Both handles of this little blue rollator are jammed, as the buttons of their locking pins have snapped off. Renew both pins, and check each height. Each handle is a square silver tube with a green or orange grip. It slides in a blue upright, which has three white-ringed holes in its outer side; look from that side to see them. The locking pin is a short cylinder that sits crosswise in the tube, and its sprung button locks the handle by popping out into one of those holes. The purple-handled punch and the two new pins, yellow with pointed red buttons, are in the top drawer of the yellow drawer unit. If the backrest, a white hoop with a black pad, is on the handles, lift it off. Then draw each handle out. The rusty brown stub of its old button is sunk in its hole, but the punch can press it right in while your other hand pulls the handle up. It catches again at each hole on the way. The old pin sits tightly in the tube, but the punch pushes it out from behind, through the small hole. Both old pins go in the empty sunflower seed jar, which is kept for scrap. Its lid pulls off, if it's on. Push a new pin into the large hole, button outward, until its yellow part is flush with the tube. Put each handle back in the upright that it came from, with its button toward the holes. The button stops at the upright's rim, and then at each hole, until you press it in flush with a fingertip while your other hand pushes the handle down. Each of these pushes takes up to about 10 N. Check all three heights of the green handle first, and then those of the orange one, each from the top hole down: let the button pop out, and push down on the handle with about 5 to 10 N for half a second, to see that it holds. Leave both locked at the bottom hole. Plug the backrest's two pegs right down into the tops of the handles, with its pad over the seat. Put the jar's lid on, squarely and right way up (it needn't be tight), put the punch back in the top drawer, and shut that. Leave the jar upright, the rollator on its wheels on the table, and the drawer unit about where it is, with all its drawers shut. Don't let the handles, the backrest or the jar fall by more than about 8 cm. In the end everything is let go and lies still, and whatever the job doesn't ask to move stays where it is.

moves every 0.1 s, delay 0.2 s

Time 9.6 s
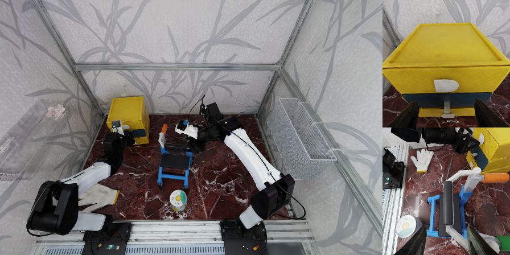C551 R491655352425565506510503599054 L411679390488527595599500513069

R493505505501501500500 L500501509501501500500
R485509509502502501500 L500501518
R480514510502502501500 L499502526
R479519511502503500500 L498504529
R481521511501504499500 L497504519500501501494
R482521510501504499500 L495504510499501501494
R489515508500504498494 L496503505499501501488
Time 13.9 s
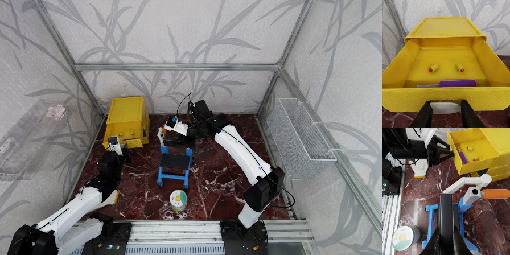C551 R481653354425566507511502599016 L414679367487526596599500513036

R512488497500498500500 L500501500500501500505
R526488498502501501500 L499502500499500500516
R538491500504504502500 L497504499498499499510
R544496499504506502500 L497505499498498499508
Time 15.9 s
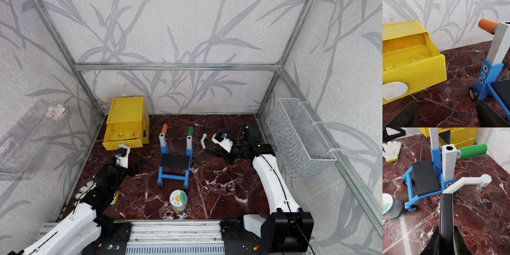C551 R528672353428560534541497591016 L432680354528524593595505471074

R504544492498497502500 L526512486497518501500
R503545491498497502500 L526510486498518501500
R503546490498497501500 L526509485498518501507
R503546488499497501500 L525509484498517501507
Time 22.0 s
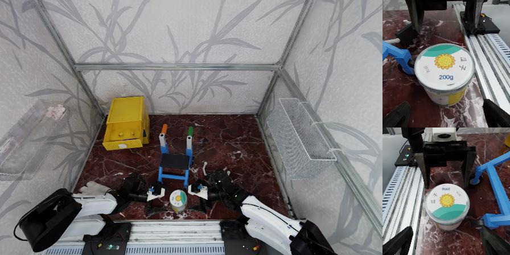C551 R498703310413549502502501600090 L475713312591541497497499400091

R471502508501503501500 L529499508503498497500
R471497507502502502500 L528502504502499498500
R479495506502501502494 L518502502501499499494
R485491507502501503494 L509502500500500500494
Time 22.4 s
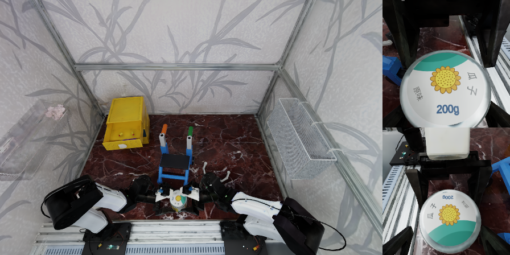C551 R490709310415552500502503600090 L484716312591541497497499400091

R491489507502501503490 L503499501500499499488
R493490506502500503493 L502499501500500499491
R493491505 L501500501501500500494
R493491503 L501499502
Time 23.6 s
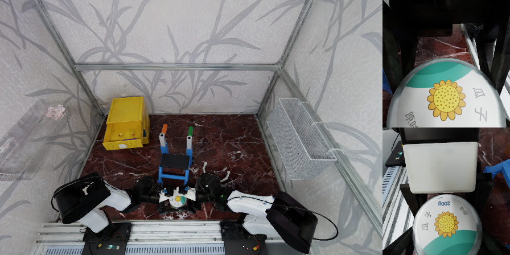C551 R487709310415553501503503600079 L486717311591541496497498400079

R494491502501498503500 L501501501
R491483502501498506500 L498507500499499503500
R488475503500497509500 L495513499497498506500
R486470504499497511500 L493517498496498507500
R484465505499496513500 L491520497495498508500
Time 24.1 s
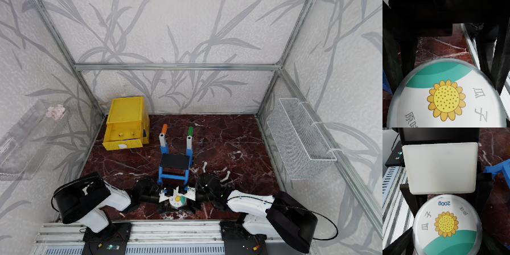C551 R487709311416554501503504600079 L486717311591541496497498400079

R483462506499496514500 L490523495494498509500
R482459507500496515500 L489525494494498510500
R482460507502497514500 L490524494495499510500
R482461508505498514500 L490523494496499510500
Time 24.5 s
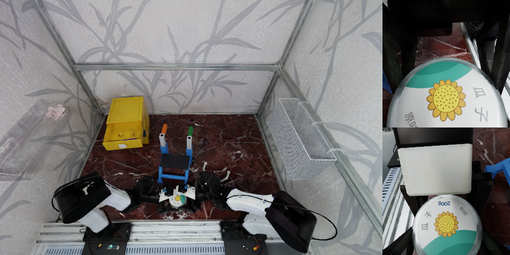C551 R487709311416554498503507600079 L486717312591541496497497400079

R485465507507499512500 L492518495497499508500
R487468507509500510500 L494514496498500506500
R488469507509500509500 L495513497499500505500
R489471506508500508500 L496510497499500504500
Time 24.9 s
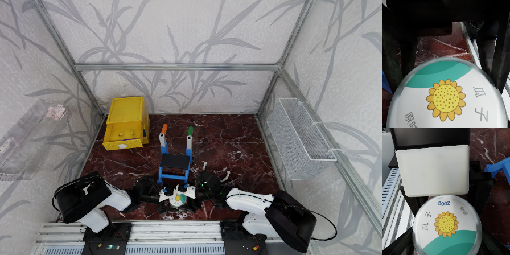C551 R487709311416555498503508600079 L487717312591541496497496400079

R491474505507499508500 L497508498499500503500
R492476504507499508500 L498506499500500503500
R493478503507499507500 L499504499500500502500
R494480502506499506500 L500501500501500501500
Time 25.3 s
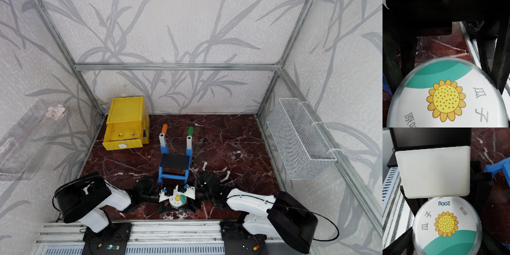C551 R488709311417556499504507600079 L487717312592540496496498400079

R494481502506499506500
R493481502505499506500 L500502500
R493482502505499506500 L499503500
R493482502505498507500 L499503500
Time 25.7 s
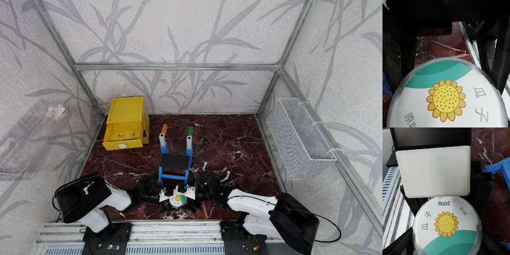C551 R488708311417556500504506600079 L487716312592540496496498400079

R493482502505498507500 L499503500
R493482503505498507500 L499503500
R493482502505498507500 L499503500
R493483502504498506500 L499503500
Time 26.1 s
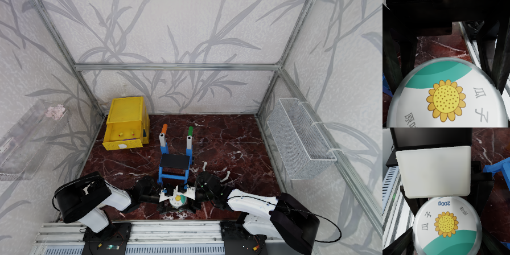C551 R488708311417556500504506600079 L487716312592539496496499400079

R493484502504498506500 L499504500
R493485502504498506500 L498505500
R493486502503498506500 L498505500
R493487502503498506500 L498505500
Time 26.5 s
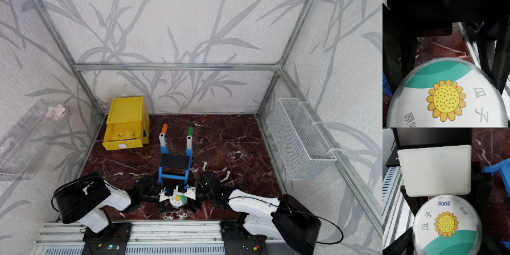C551 R488707311417556501504505600079 L487715312592539496496499400079

R493487502503498506500 L498506500
R493487502503498505500 L498506500
R493487502503499505500 L498505500
R493488502503499505500 L498505500
R493488502503499505500 L498506500
R493489502502499505500 L498506500
R493489502502499505500 L498506500
R493489502503499505500 L498506500
R494489502503499505500 L498506499
R494489502503499505500 L498506500
R494489502503499505500 L498506500
R494490502503499505500 L498506500
R494490502502499505500 L498507499
R494490502502499505500 L498507499
R494490502502499504500 L498507500
R494490502502499504500 L498507500
R494490502502499504500 L498507499
R494490502502499504500 L498507499498499503500
R495491502502499504500 L498507499498499503500
R495492502502499504500 L498507499498499503500
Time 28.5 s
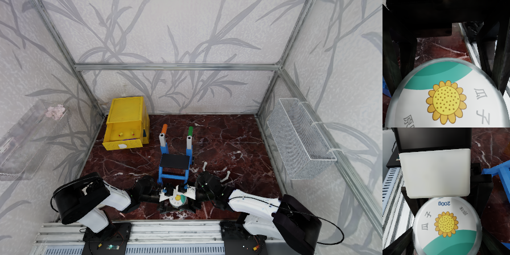C551 R488707311417555501504504600079 L487715312592538496496500400079

R495492502503499504500 L498508499498499503500
R495493502503499504500 L498508499498499503500
R496493502503499504500 L498508499497499503500
R496493502503499504500 L498508499497499503500
R496493502503499504500 L498508499497499503500
R496493502503499504500 L497508499497499503500
R496493502502499504500 L498508499498499503500
R496493502502499504500 L498508499497499503500
R496493502502499504500 L497508499497499503500
R490488503503498508500 L493517497495498507500
R485483505503497513500 L489526495492497511500
R483478506502496514500 L486531494491497513500
R483473505501496515500 L485534492490497514500
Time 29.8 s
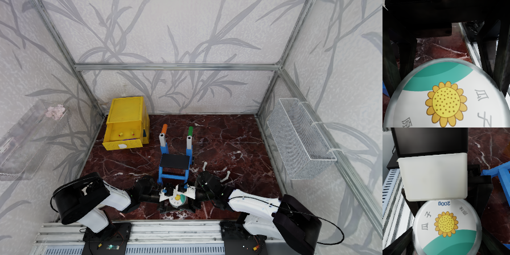C551 R487706311416555501504505600080 L487715312592538497496501400079

R483468506502496515500 L484534491490497514500
R483465507503496515500 L483537491489497515500
R484467508506497514500 L483536491489497514500
R484468510509498513500 L484534491490498514500
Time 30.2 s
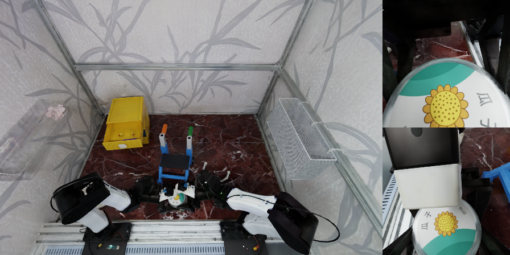C551 R486706311415552498503509600080 L487715312592540497496501400078

R488474508510498509500 L487528492491498511500
R491478507511499507500 L489522493493499509500
R491480507511500506500 L490521493493499508500
R493483505511500505500 L492517494494499507500
R494486504510500504500 L493515495495499506500
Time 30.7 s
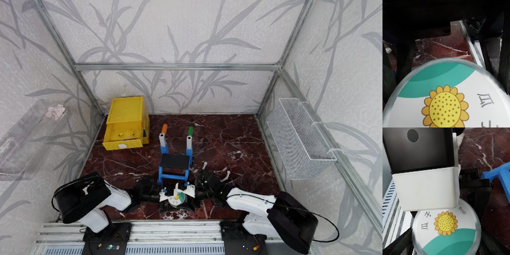C551 R486706311415552498504510599080 L487715312592539497496501400078

R496488503509500503500 L494513495495499505500
R497491503508499502500 L495511496495499504500
R498494502507499501500 L496509496495499504500
R498497501507499500500 L496508497496500503500
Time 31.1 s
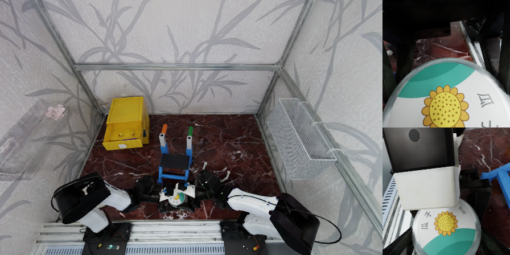C551 R487705311415552499504508600080 L488715313592538497496503400078

R499498500506500500500 L496508497496500503500
R499498500506500500500 L496509497496500503500
R499499501506500500500 L496509497495499503500
R499499501505500500500 L496509497495499504500
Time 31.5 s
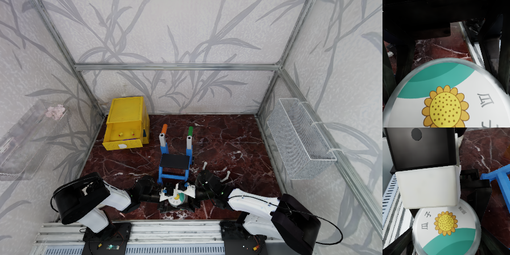C551 R487705311414552500504507600080 L488714312593538497496503400078

R499500501505500500500 L496510497495499504500
R499500501505500500500 L496510497495499504500
R499500501505500500500 L496510497495499504500
R499500501505500500500 L496510497495499504500
R499500501505500500500 L496510497495499504500
R499500501505500500500 L496510497495499504500
R499500501505500500500 L496510497495499504500
R499500501505500500500 L496510497495499504500
R499500501505500500500 L496510497495499504500
R499500501505500500500 L496510497495499504500
R492492503506498505500 L490521495492498509500
R486485505507497511500 L485533493489497513500
R484479506506496513500 L482538491487496516500
R482473506505495514500 L480542490486496517500
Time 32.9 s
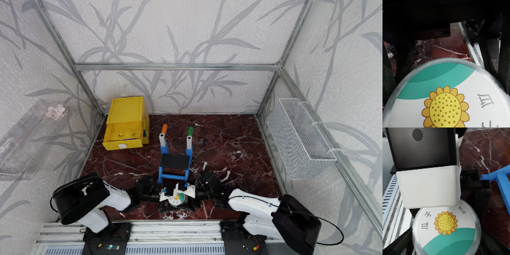C551 R487704311414552500504507600080 L488714312593538497495503400078

R482465507506495516500 L479543489486496518500
R481460509506495517500 L478545488485496518500
R481461510508496516500 L479544488486496518500
R482463511511497514500 L479542488486497517500
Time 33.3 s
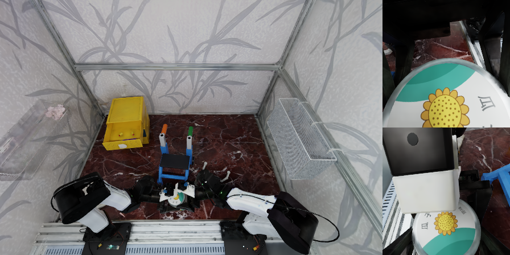C551 R486705311414551498503510599080 L488715312592539497496502400078

R486470509512499510500 L483532490490498513500
R489476508513500507500 L487526491491498510500
R491478507513500506500 L488525492492499510500
R493482506512500505500 L489522493492499509500
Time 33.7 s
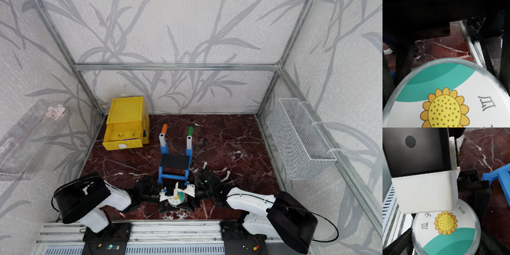C551 R486705312414551497503511599080 L488715313592539497496502400078

R494485504511500504500 L491519493493499507500
R495488504510499503500 L492517494493499507500
R496491503509499502500 L493515494493499506500
R497494502508499501500 L494513495494499505500
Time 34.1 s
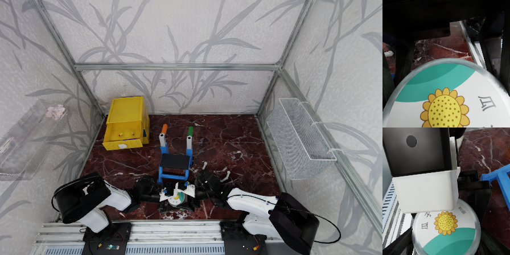C551 R486705312414551499504509600080 L488715313592538497496504400078

R499496501507500500500 L495511496494499504500
R500499500507500499500 L496508496495499503500
R500500500506500499500 L496509496495499504500
R500500500506500499500 L495510496494499504500
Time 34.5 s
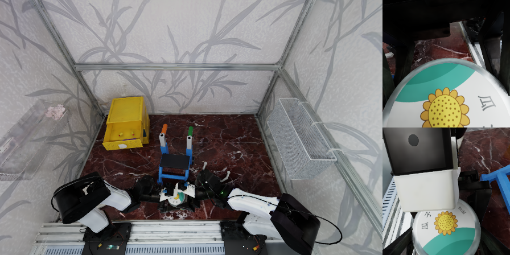C551 R486704311414551499504508600080 L488714313593538497496504400078

R499501501506499499500 L495511496494499504500
R500502501506499499500 L495511497494499504500
R499502501505499499500 L495511497494499504500
R499502501505500499500 L495511497494499504500
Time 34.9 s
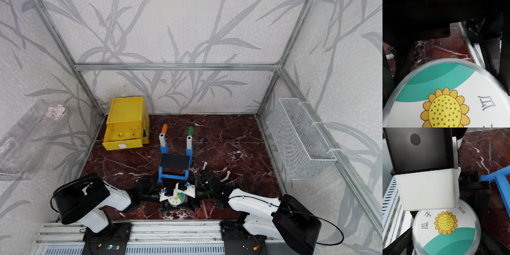C551 R486704311414551500504507600080 L488714313593537497495504400078

R499501501505500499500 L495511496494499504500
R499502501505500499500 L495511497494499504500
R500502501505500499500 L495511497494499504500
R499502501505500499500 L495511497494499504500
R499502501505500499500 L495511497494499504500
R499502501505500499500 L495511497494499504500
R499502501505500499500 L495511496494499504500
R500502501505500499500 L495511497494499504500
R504500498504499498500 L496511497494499505500
R509498494502498496500 L496510497493499505500
R517496492502496496500 L497509499493499505500
R522497492501496496500 L497509501494498506500
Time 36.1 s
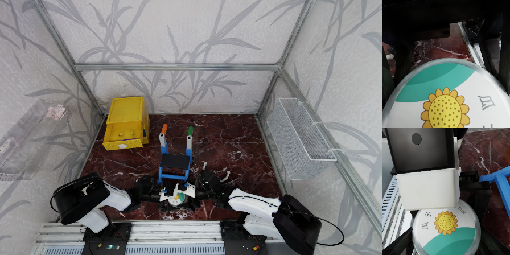C551 R487703311414551500504506600080 L488713312593537497495505400078

R527514493498499491500 L500503502496499503500
R531534497494503485500 L499504500496499502500
R530537500493505485500 L495508497495499503500
R529537502493507485500 L495508497495499503500
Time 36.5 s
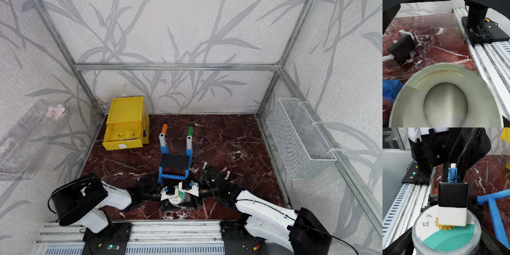C551 R488691310409541497495498600079 L489713313592539497495503400078

R527537503493508485500 L495508496495499503500
R526538504493509485500 L495507496495500502500
R526539504493509485500 L495506495495500502500
R526540505493509484500 L496505495496501501500
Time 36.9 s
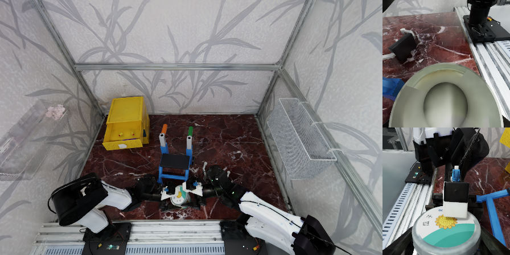C551 R491689309408539496494496600079 L489714314592540498497503400078

R525542505492510484500 L497504495497501501500
R522545504491510483500 L498502496
R520547503490510482500 L499500497
R519548503490510482500 L499500498
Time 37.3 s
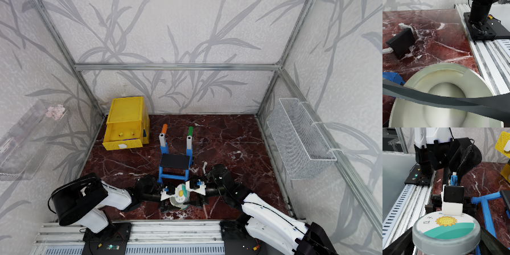C551 R493686310407537497494493600079 L488715313591541498498500400078

R519549504489510481500 L500500498
R519549504490510481500
R519549504490510481500
R518548504489510482500
